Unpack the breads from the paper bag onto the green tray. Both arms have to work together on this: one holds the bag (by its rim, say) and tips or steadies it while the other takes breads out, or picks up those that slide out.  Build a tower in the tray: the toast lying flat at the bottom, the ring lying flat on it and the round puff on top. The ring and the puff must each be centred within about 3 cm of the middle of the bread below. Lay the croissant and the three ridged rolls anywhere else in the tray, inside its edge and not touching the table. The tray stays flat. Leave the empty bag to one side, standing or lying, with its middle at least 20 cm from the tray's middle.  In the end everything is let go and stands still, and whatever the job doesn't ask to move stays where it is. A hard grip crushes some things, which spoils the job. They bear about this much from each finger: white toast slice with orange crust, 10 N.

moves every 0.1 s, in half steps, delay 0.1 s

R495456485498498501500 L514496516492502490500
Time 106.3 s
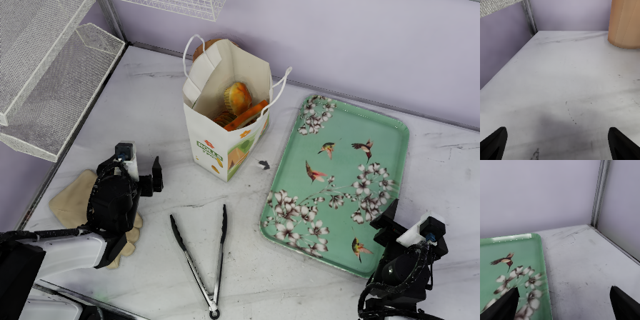C567 R594670291556515581582501443092 L432681333495542590599514499092

R491412467496494501500 L526490533485504482500
R488394451488482502500 L549474563474506462500
R488412447476472504500 L567460578465506448500
R492478446454464507500 L566452570451502438500
R486520452440456510500 L562460551437500435500
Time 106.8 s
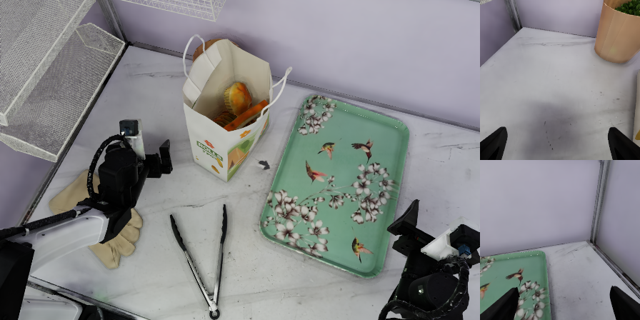C567 R594649284551512585586501449092 L441675345506551586600496495092

R477526459441452512500 L551470518425498435500
R471518459445448513500 L545476495417494436500
R467512459450446513500 L537476472413490437500
R465506455452446514500 L534468459411488438500
R462500452456446513500 L529456448411484438500
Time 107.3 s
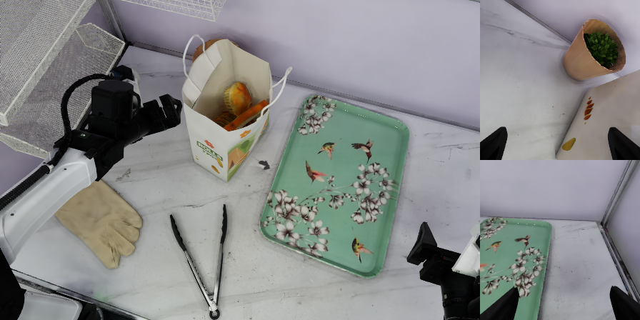C567 R596647275529540587595493471092 L453659353530570565590456506092

R460496450458444514500 L527446442412480439500
R459494449458444514500 L525438438410478440500
R461498448457444515500 L525434437410476440500
R458500445457444517500 L535434431410480442492
R456500439457446517500 L547434422408484443492
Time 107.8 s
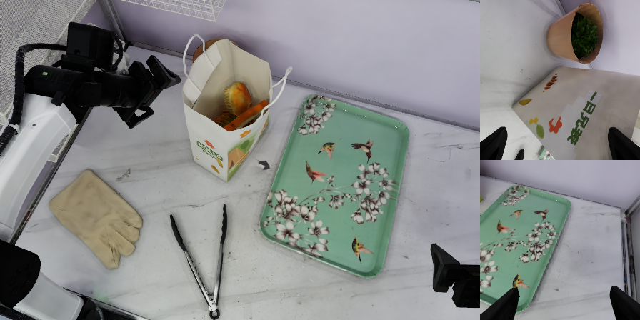C567 R596643268505562579600494499092 L459641350552577538566436540090

R455504450469458515500 L571442416414494447482
R455506462481472513500 L583448414420500451485
R459508474489482512500 L583460416431504460482
R471502484495490510500 L583464421440508466489
R480496492499492509500 L570470432450508473489
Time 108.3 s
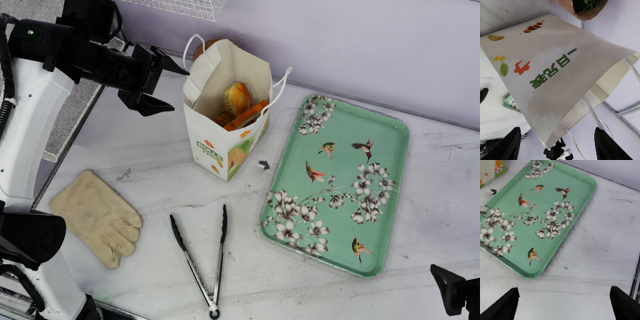C567 R593643263489573567598499518092 L472628342572569512546441566063

R485494494501494508500 L555472445458506476494
R489492498500496506500 L533484459467504484500
R493494498 L519492470475502489500
L511496477483502493500
L508498480485502494500
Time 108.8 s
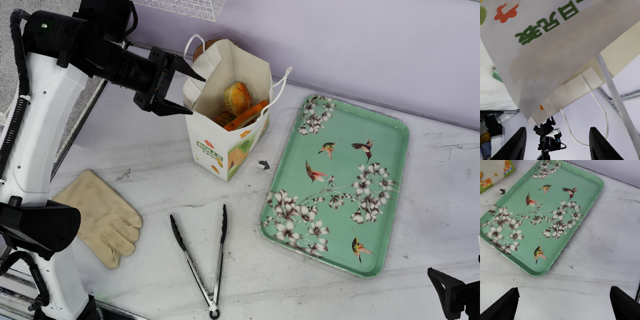C567 R591642262485573567598502521092 L480623336579562500542447574055

L508498480488504496500
L507498483488504496500
L506498485492502496500
L505500490495502498500
L504502492
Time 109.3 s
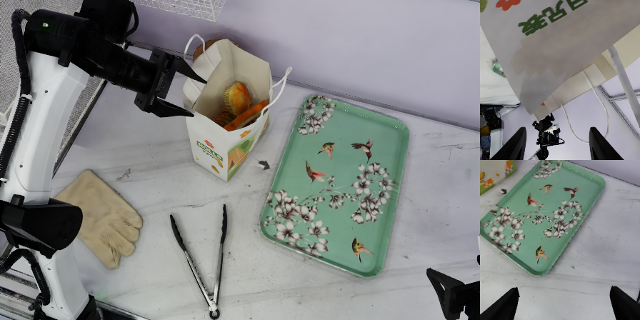C567 R591642262484573566598503521092 L480623334580560497541450576055

L501498496
hold
hold
hold
hold
hold
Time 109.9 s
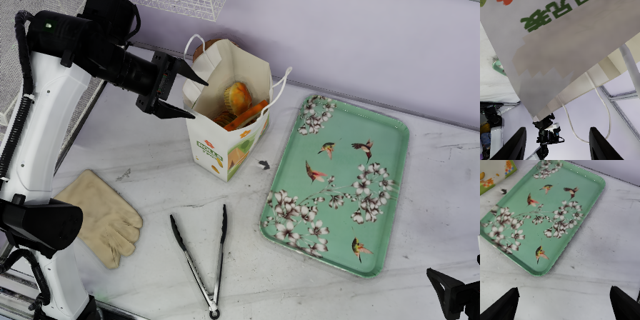C567 R591642262484573566598503521092 L481624334580560495541451576055

L497496499
L497496499
L497494499
L498492501
L500492500
L498492501
L498492501
L498492501
L500492500
L498494501
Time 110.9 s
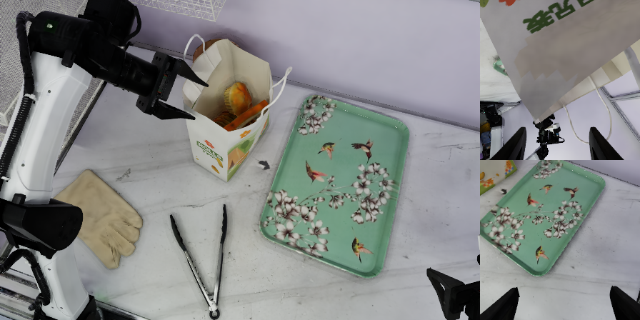C567 R591642262484573566598503521092 L481624334580560495541451577055

L500496500
hold
hold
hold
hold
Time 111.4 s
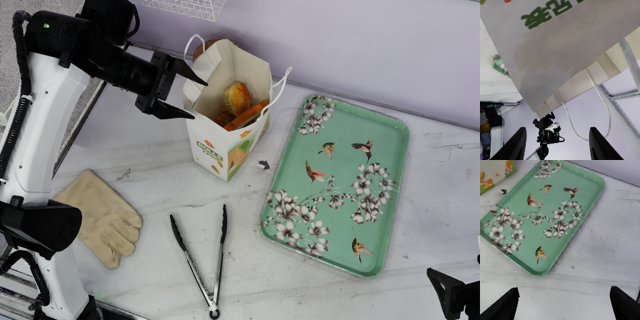C567 R591642262484573566598502521092 L481623333580560496541450576055

L504524488487500506500
L507546472475500513500
L514562466467502515495
L517574464466504518495
L510568469472504516486
L503566472475502515488
L490556470480502511479
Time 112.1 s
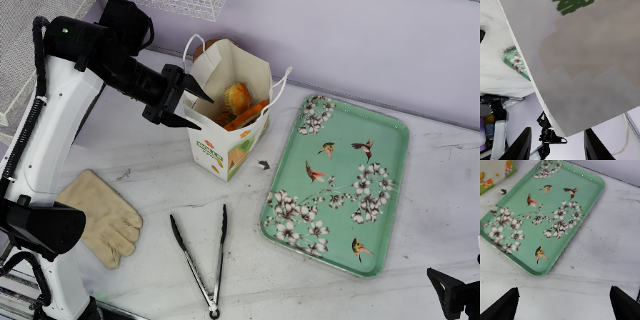C567 R591642262484573566598502521092 L483629328577563487545461580042

L482538466488500508485
L478516461497500503483
L474512454497500503490
L473518452495500504489
L473524452495502504494
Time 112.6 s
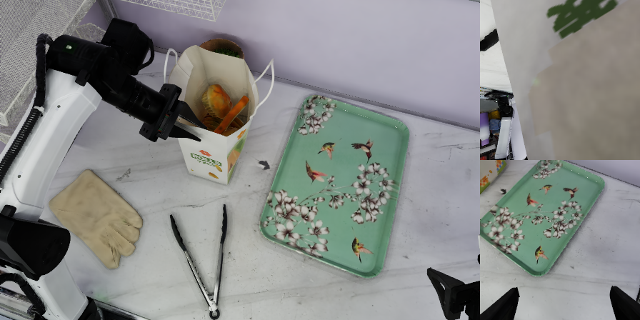C567 R591642262484573566598502521092 L481633320575564483546466582015

L472530450495502504493
L470532451496502506500
L469536453498500505490
L472536461499500504491
L480534484503502503494
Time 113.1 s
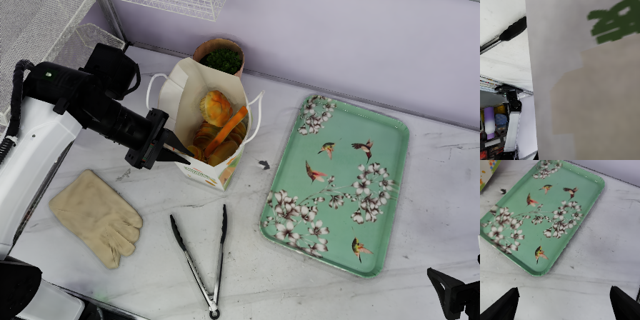C567 R591642262484573566598502521092 L475634307574564480547472584004

L493520511510504499500
L502492506508502499500
L506472500506502500500
L511452494506502500499
L514436491508502497499
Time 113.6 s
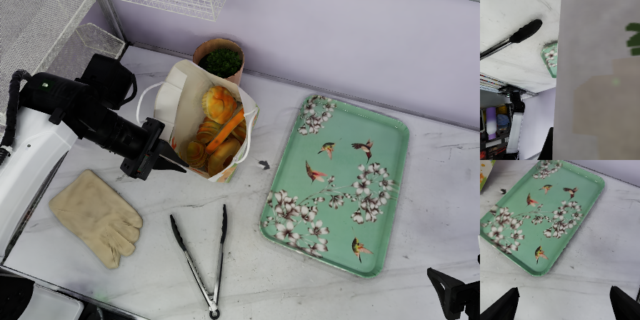C567 R591642262484573566598502521092 L474635305573566481547473584001

L523432486507504496499
L523436481502504495499
L516456486
L511480494
L507498502
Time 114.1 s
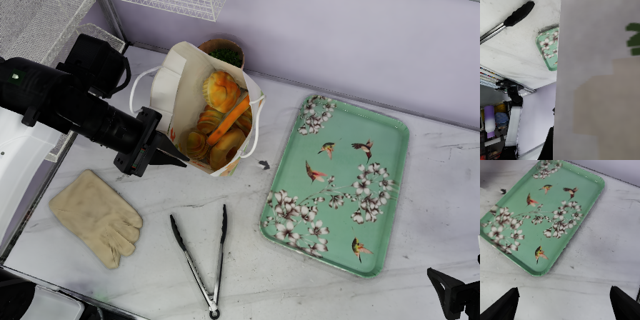C567 R591642262484573566598502521092 L476622302574566484546469583001

L508502506
L509502508
L512502511503504497499
L512500511503504497499
L510500509503504497499
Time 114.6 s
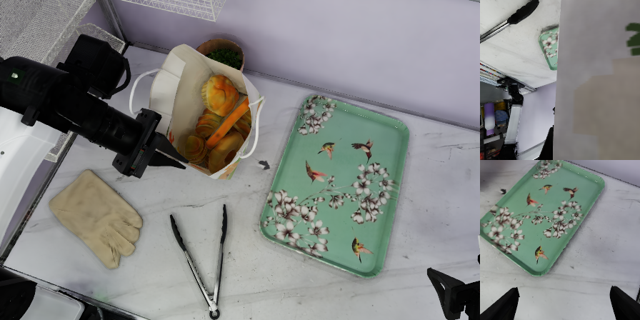C567 R591642262484573566598502521092 L476623302573566482546472584001

L506498506505504496499
L505496502505502496499
L503496503
L503496501
L501496497
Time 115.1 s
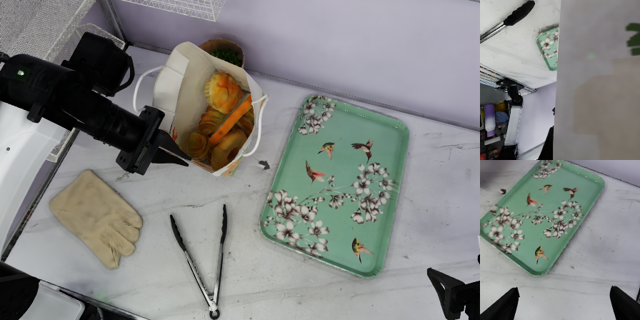C567 R591642262484573566598502521092 L477623303573566483547470583001

L501498496
L501498496
L501498496
L501498496
L499500496
L499500496
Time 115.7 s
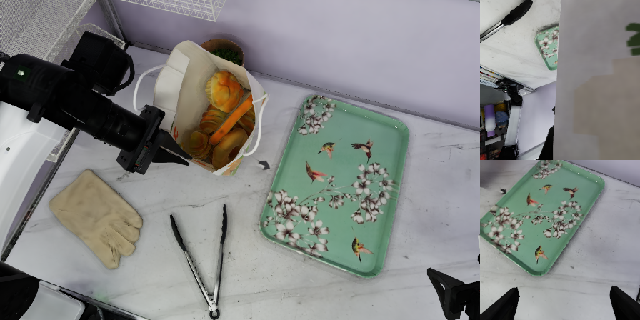C567 R591642262484573566598502521092 L477623303574565483547469583001

L499500496
hold
L499496498
L499496498
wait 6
L520506508513508500499
L539510516527514499499
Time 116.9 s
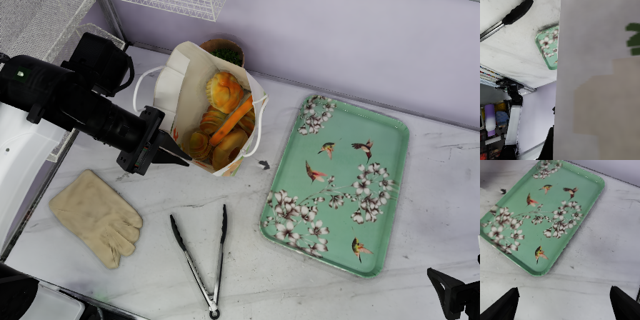C567 R591642262484573566598502521092 L477623303574565482547469583001

L557516525542518500499
L564524537551520501499
L564528546556518502499
L567528553560516503499
L573534558562514502499
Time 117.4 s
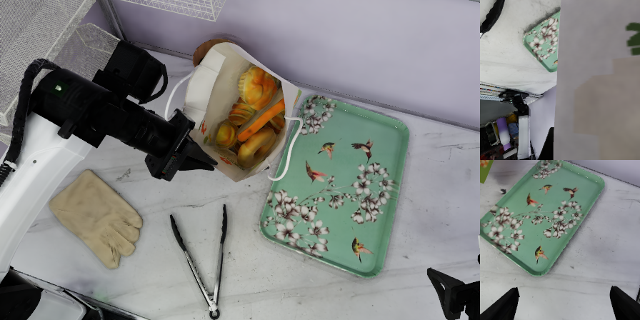C567 R591642262484573566598502521092 L489626302573567484557454568001

L578538560564514501499
L556526557551508501499
L559528560553506501499
L566534564556506502499
L559538560548504505499
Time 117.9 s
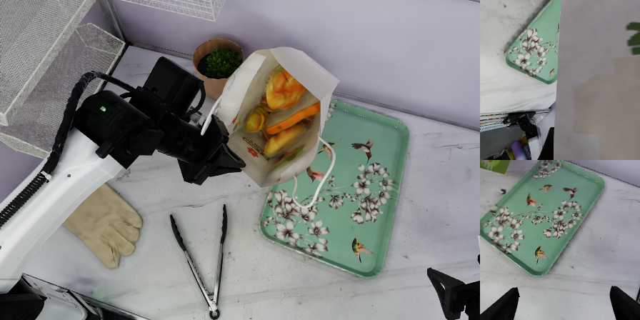C567 R591642262484573566598502521092 L500632304571570492564439547001

L568544557550504504499
L572550562554504505499
L563546561550500504499
L568550561553500505499
L570550563556500504499
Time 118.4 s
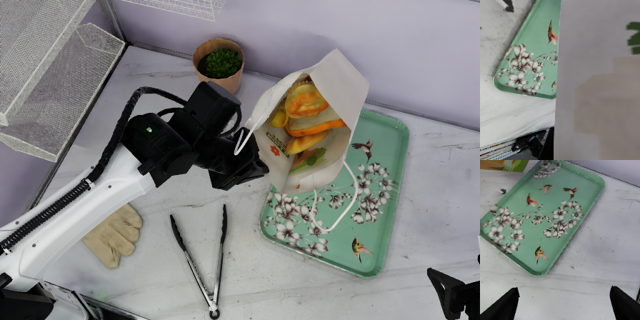C567 R591642262484573566598502521092 L511641304569573500570434528001

L562542563554498503499
L566548562556496504499
L568552561561496504499
L557540561556492502499
L556544559558492503499
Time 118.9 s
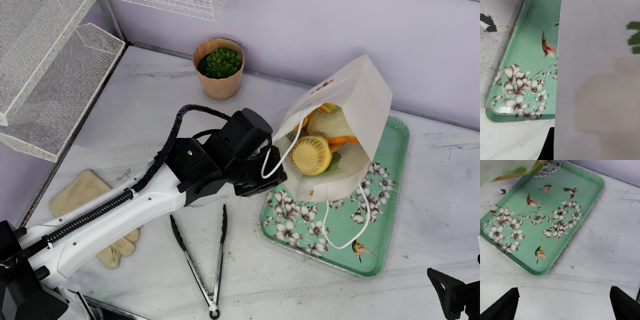C567 R591642262484573566598502521092 L521653305565575511575434509001

L557546561563490506499
L547530562556488502499
L545534558558488503499
L542538555563486504499
L540540554568484502499
